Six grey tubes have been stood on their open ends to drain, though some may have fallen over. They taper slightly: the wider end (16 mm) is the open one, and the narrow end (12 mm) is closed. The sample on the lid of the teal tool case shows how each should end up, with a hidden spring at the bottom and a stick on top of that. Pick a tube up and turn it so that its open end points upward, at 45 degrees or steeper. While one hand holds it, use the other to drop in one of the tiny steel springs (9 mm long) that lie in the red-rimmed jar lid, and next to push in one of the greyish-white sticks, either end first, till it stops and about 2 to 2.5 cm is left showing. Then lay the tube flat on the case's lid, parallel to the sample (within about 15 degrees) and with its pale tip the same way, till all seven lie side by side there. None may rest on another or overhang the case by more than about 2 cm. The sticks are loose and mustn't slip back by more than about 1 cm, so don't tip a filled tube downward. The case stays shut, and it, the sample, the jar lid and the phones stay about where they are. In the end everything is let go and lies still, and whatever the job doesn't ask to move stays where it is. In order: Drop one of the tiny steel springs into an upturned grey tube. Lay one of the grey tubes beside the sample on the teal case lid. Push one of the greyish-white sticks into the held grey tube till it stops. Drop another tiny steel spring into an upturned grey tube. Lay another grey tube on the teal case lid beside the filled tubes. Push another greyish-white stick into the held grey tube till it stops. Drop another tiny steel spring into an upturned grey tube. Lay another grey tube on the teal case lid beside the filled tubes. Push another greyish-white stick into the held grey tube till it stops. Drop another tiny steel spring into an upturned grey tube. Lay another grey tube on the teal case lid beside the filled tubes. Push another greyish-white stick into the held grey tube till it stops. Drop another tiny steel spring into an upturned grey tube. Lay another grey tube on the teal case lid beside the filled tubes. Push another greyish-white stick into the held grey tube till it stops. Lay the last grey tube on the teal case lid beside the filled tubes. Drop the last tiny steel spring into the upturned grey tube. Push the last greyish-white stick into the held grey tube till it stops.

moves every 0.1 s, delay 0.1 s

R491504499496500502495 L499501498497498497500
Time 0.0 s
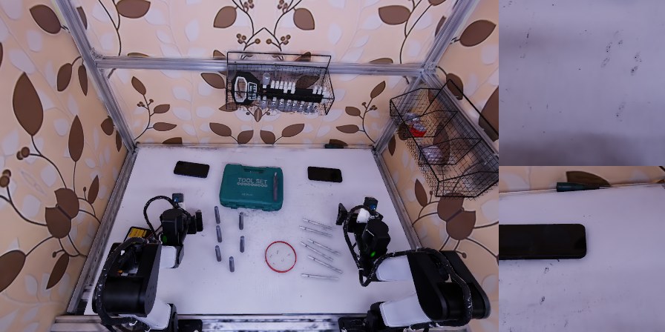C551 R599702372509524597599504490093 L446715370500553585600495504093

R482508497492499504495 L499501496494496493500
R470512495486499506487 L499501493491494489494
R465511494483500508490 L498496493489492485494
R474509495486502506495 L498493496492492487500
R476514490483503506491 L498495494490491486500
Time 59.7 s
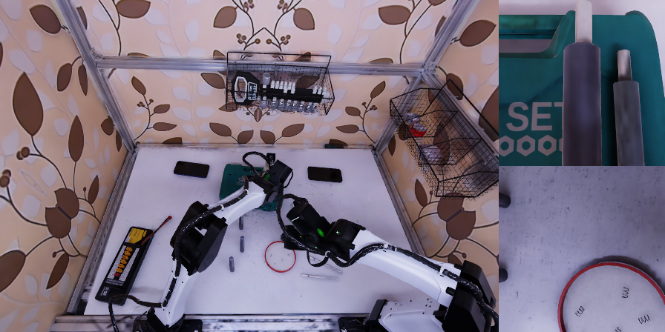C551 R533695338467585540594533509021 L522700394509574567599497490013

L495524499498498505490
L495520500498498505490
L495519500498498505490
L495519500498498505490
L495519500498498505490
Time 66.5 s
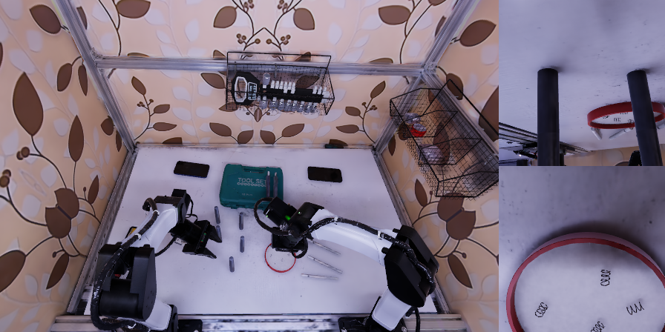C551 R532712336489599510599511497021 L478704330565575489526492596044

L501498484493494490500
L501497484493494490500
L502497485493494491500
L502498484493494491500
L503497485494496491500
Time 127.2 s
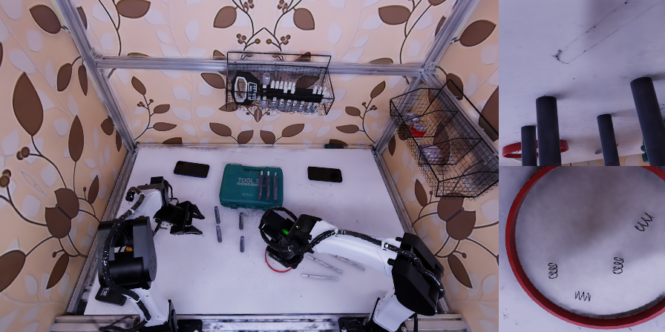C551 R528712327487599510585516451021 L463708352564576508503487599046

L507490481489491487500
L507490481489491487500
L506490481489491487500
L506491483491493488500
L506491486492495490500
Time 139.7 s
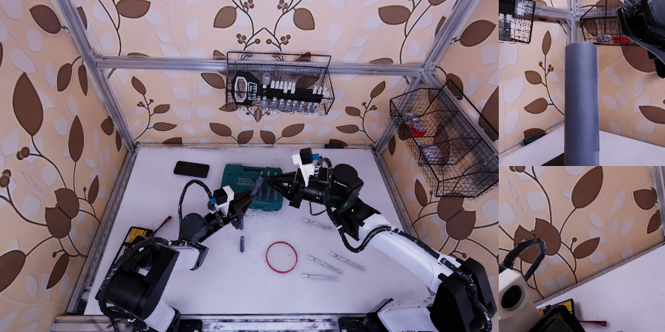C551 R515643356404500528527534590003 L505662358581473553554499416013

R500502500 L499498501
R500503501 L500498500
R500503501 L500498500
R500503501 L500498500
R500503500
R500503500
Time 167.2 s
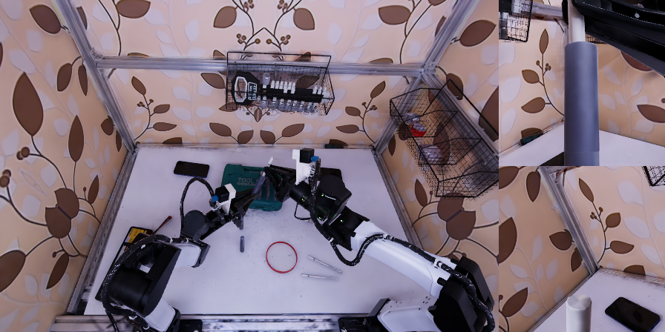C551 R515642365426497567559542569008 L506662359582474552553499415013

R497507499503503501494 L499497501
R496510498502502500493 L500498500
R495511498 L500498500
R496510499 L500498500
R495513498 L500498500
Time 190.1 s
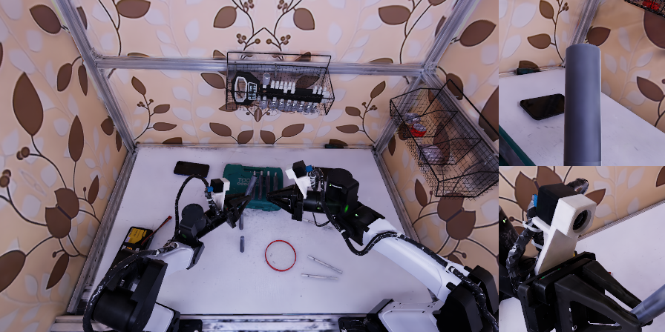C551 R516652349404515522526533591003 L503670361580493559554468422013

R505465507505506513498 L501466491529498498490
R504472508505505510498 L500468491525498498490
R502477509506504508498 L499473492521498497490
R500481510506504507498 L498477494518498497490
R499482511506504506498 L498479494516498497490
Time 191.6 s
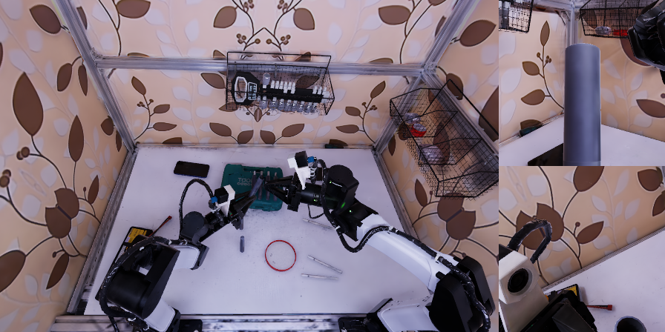C551 R514647355404505526526537589003 L506663358582476553554497416013

R503488499504502502498 L498493498
R503492498 L499495499
R502495498 L499497500
R501498498
L499501502
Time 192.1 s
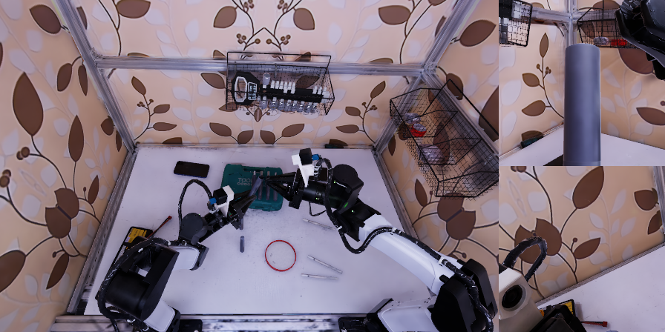C551 R515642355404501528527533590003 L505661357581473552554500416013

R499503500
R499503500
R499503500
R499503500
R499503500
R500502500
R500502500
hold
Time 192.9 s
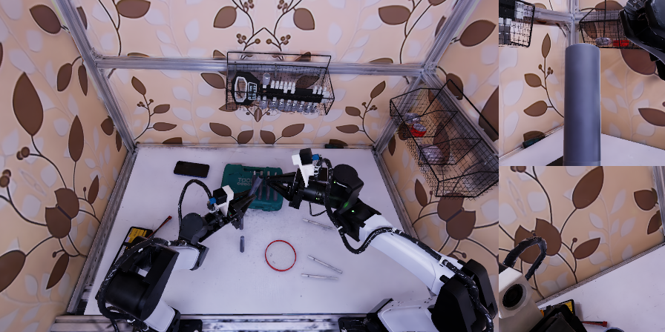C551 R515642355404501529527533590003 L505661357581472552554500416013

hold
hold
hold
hold
R498496502
R497491505
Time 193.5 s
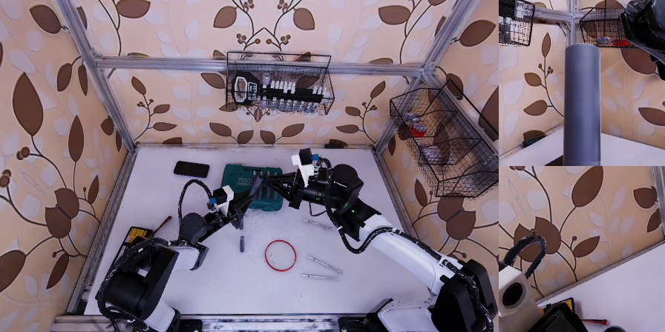C551 R515643355404501529527534590003 L505661357581473552554499416013

R494492510
R492499513
R491510515497499499498
R492514513496499498498
R494513509497499499498
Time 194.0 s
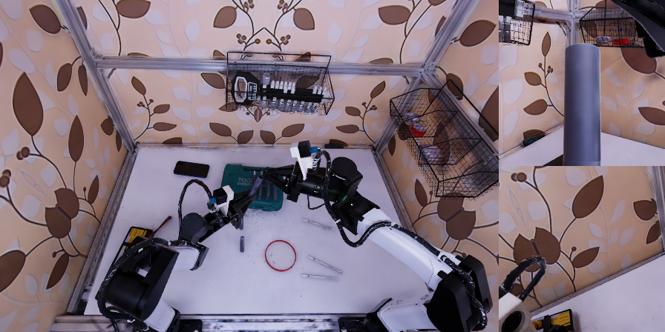C551 R513638358404500529527532591003 L505661358581473552554499416013

R495511507
R496512506
R495513507
R496512506
R497509505
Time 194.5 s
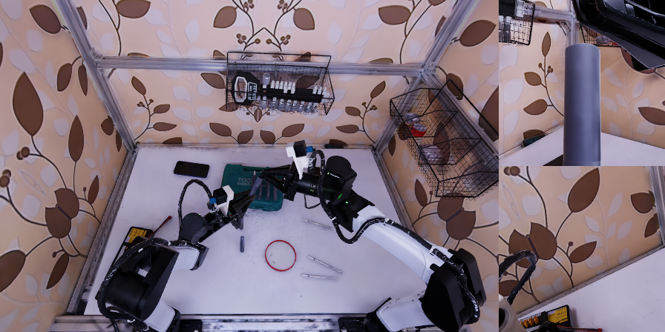C551 R511641360404501529527534590003 L505661358581473552554499416013

R498508503
R498507503
R498508503
R498508502
R498508502
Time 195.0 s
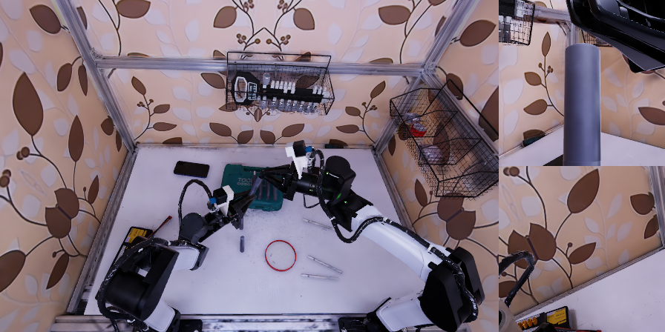C551 R511641361404501529527533590003 L505661358581473552554499416013

R499508502
R499507501
R500506500
R500505500
R500504499
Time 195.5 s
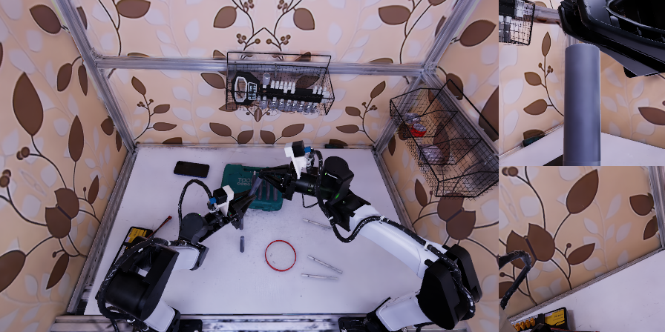C551 R511642362404500529527533590003 L505661358581473552554499416013

R500503500
hold
hold
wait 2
R500500500500500500514
R500500500500500500511
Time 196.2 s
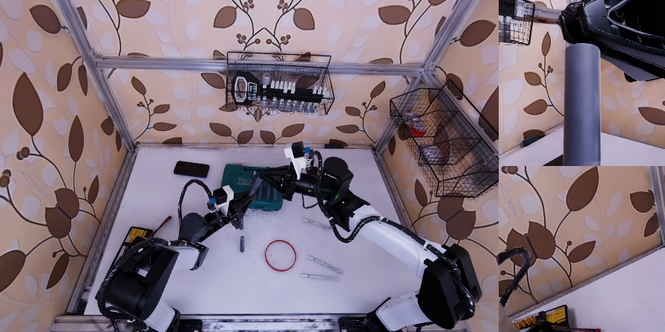C551 R511643362404501528527534590004 L505661358581473552554499416013

R500500500500500500508
hold
hold
hold
R507498498
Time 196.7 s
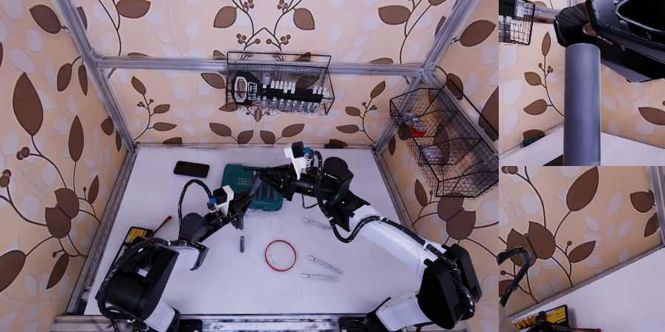C551 R511643362404501528527534590014 L505661358581473552554499416013

R514496497
R520503491499501495500
R524507484499500491500
R522516476498499484500
R520527474497498479500
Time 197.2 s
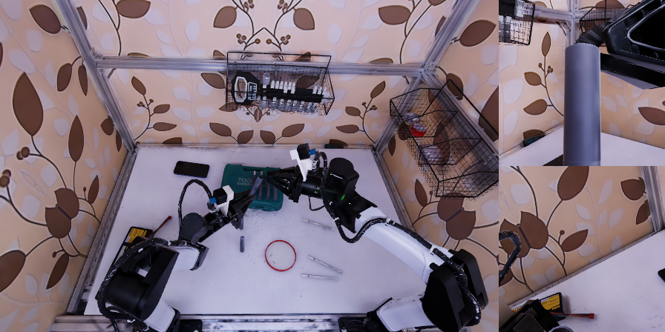C551 R517646361405506530530535589014 L505661358581473552554499416013

R513528479496498482500
R513536480495499480500
R516538480495499477500
R514528483497500482500
R516528481497500480505
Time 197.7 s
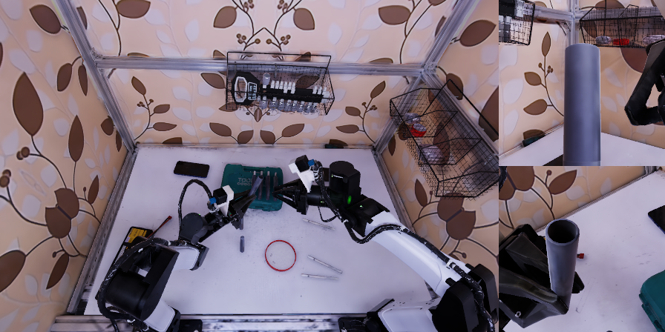C551 R521656355408526527535532588014 L505661358581473552554499416013

R518528481497499478505
R523532479497499475500
R524531477497498473500
R526529476497497472500
R527528475497496472500
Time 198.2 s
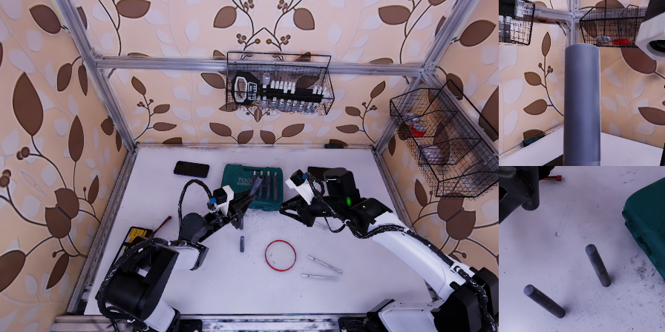C551 R529672350420555524544528585018 L505661358581473552554499416013

R529527476497496472500
R531529476495495472500
R532528477495495471505
R533528478494495471505
R534528477493494471500
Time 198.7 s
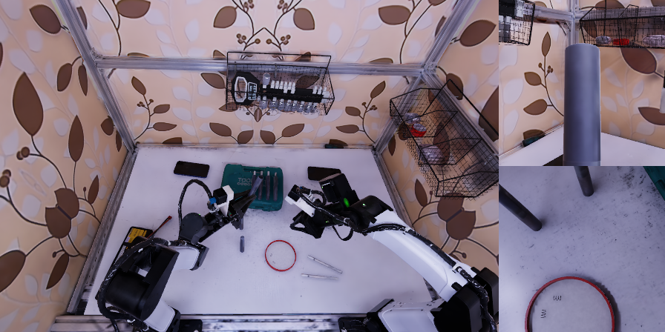C551 R539684343441579518549517586022 L505661358581473552554499416013

R535528477493494471500
R536525478493494471500
R535522479493494472500
R528514484495495478500
R526510485495495480500
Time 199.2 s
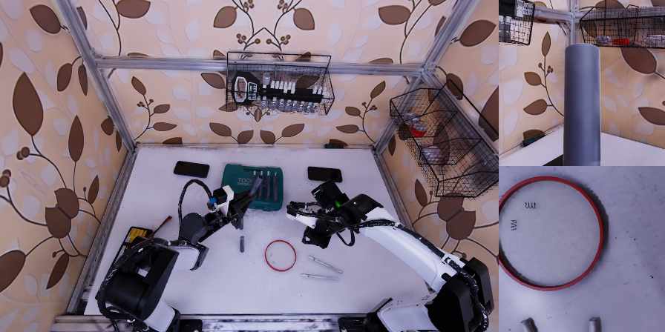C551 R550696337468594508549509587023 L505661358581473552554499416013

R524507486495495482500
R523507486495495483500
R520505487496496485500
R517502488496496487500
R515502488496496489500
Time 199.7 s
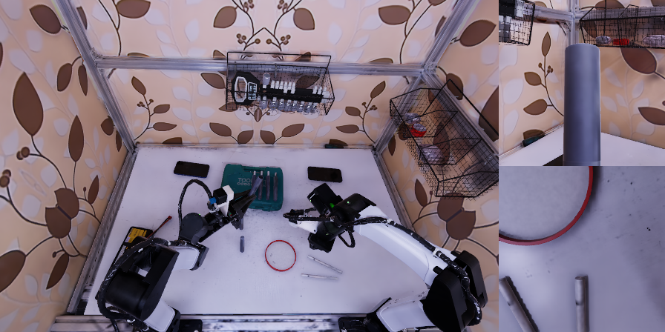C551 R557700335485599505548503588023 L505661358581473552554499416013

R515502488495496489500
R514502488495496490500
R514502488495496490500
R514502487495496490500
R512500488495496491500
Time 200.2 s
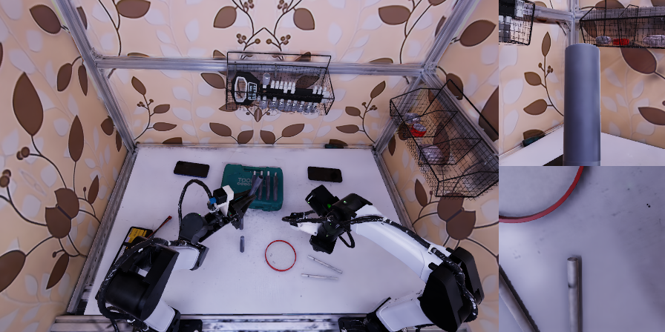C551 R560702335493600503547501588023 L505661358581473552554499416013

R510499488496497493500
R509498489496497494500
R507497489496497495500
R507497489496497495500
R507497489496497496500
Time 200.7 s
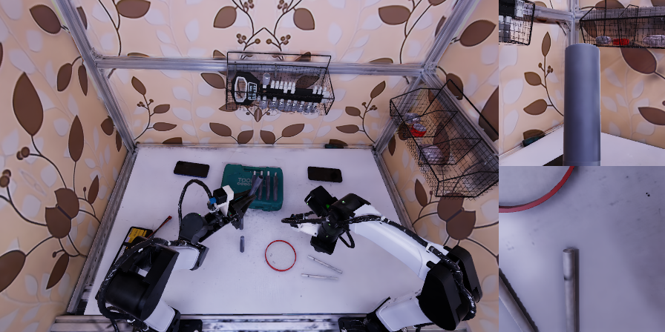C551 R561703334497600502547500589023 L505661358581473552554499416013

R506497490497497496500
R504497493498498498500
R502497496
R500497499
R499497501
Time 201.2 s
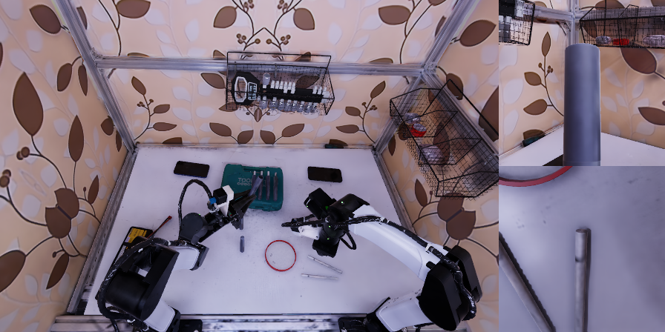C551 R563703331501600498544501590023 L505661358581473552554499416013

R499497502
R499497502
R499498502
R499498501
hold
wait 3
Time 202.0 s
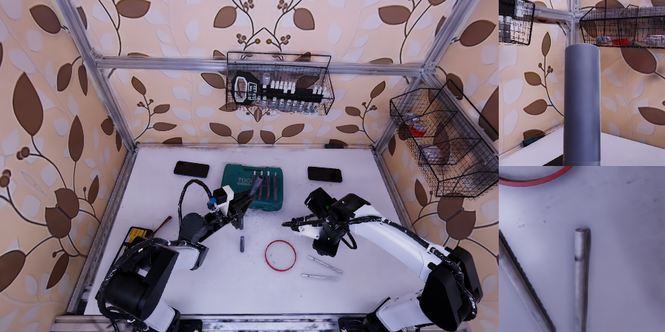C551 R563702331500600499544501590023 L505661358581473552554499416013

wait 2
R497515502
R494529504500501500500
R492541504
R492547502
R492544503
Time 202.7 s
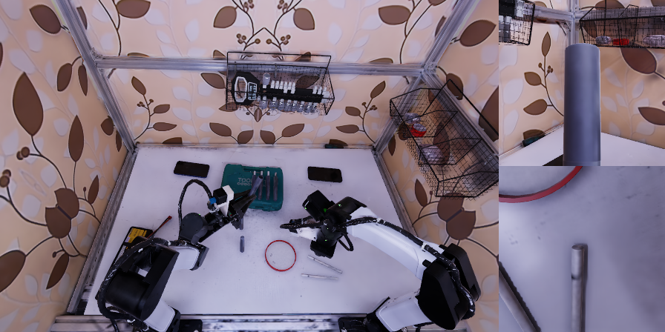C551 R562706332499600500544500590023 L505661358581473552554499416013

R493537504
R494531504500502500500
R496525502
R498523500
R500522497
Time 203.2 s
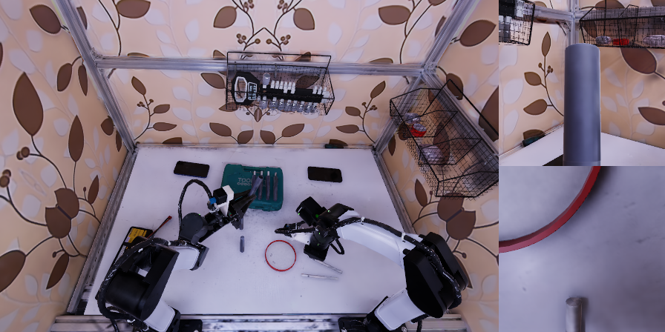C551 R559717334499600501544500590023 L505661358581473552554499416013

R501522496498501498500
R502521495497501498500
R502521495497501498500
R503521494497501498500
R504521494497501498500
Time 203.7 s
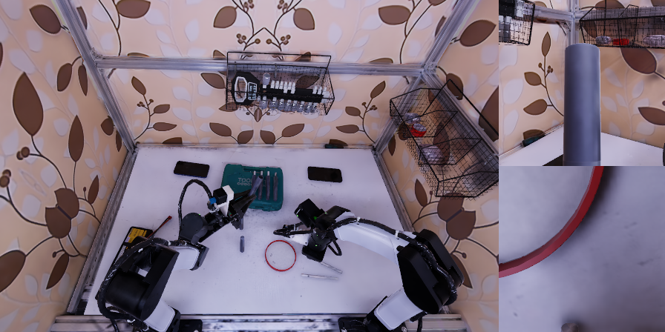C551 R558721335499600501544499590023 L505661358581473552554499416013

R504518494497501498500
R503515494497501498500
R503513494497501498500
R504512493497501498500
R504512493497501498500
